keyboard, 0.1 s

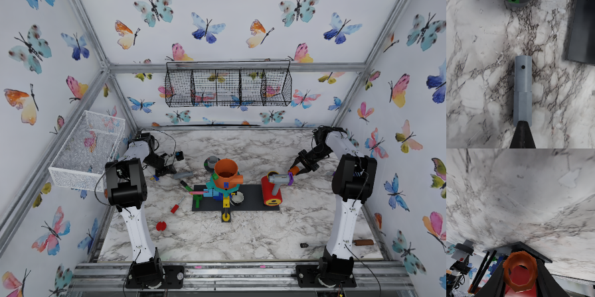R 331 809 529, -54 84 -9, 58 29 -76, 34. L -236 831 534, 49 87 10, 20 0 -98, 0. Camera 881, 0 77 63, 100 0 0

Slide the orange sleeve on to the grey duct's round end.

R> d7 f4 s6 k2 e3 l1 x11
